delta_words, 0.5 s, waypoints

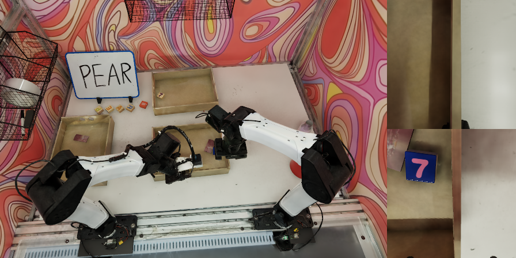R 110 781 348, 0 100 0, 100 0 5, 55. L -40 835 303, 57 82 4, 10 -2 -100, 7. Camera 870, -2 86 51, 100 2 0

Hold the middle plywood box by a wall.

R left 4 up 2 away 8 tipnear 4 ccw 21 tipright 2 close 1 L close 2
